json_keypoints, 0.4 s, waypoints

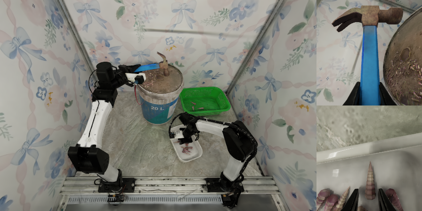R 262 -82 25, -6 30 -95, 99 16 -1, 30. L 449 172 479, 72 -70 -2, -21 -19 -96, 25. Camera -119 78 884, 63 -1 -78, 0 -100 1
{"right": {"points": [268.2, -118.3, 139.4, 237.1, -86.1, 25.3, 286.1, -78.2, 25.0]}, "left": {"points": [362.9, 255.4, 481.2, 444.1, 167.4, 457.7, 453.4, 175.9, 500.5]}}

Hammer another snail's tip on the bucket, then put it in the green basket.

{"right": {"points": [270.0, -118.9, 128.9, 237.4, -87.5, 15.0, 286.8, -79.8, 14.0]}, "left": {"points": [363.2, 255.4, 480.2, 447.0, 169.7, 468.9, 451.1, 173.5, 488.1]}}
